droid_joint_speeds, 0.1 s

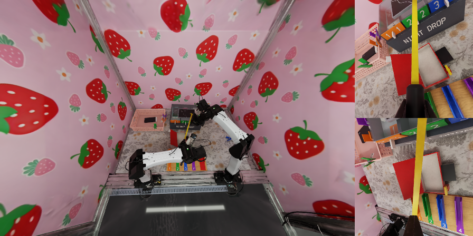R joints 32 107 115 -72 -18 51, 342 -39 252, 19 49 -85, -23 -82 -52, 0. L joints -77 92 80 -65 -52 -41, 200 30 209, 80 6 -60, -28 -84 -46, 20. Camera -119 87 893, 63 -2 -77, -3 -100 0

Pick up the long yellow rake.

[-0.04, -0.37, -0.82, 1.14, 0.01, -0.82, 1.00, -0.39, -0.10, -0.13, -0.17, 0.12, -0.98, 1.00]
